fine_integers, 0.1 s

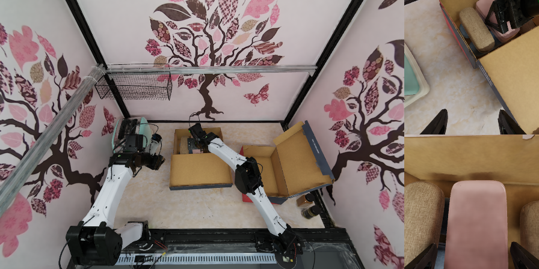R 496 85 76, 54 23 -81, 21 -97 -13, 82. L 310 263 203, 55 -27 -79, -43 -90 1, 54. Camera -102 31 887, 64 2 -77, 4 -100 0
49552,8548,7605,-28128,-2464,-8727,8193,31038,26258,20250,27693,-6222,9432,5434

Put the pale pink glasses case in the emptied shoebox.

49889,8491,4573,-28487,-2607,-8591,8211,31040,26252,20261,27668,-6231,9449,5498
